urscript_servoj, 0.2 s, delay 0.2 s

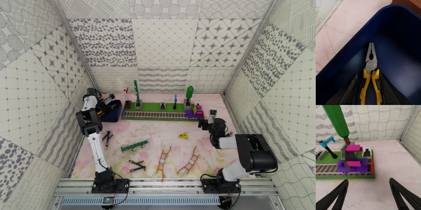R joints 1 89 23 43 -1 2, 394 -297 96, 92 2 -39, 0 -100 -5, 92. L joints 20 149 130 -53 21 66, 555 448 22, 41 -24 -88, -72 -68 -14, 50. Camera -135 44 878, 64 0 -76, 0 -100 0
servoj([0.0090, 1.5565, 0.4088, 0.7544, -0.0111, 0.0380]) # right
rq_move(0) # right
servoj([0.3489, 2.5998, 2.2761, -0.9249, 0.3633, 1.1465]) # left
rq_move(117) # left

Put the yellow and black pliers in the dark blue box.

servoj([0.3275, 2.5009, 2.2804, -1.0545, 0.3348, 1.1355]) # left
rq_move(116) # left
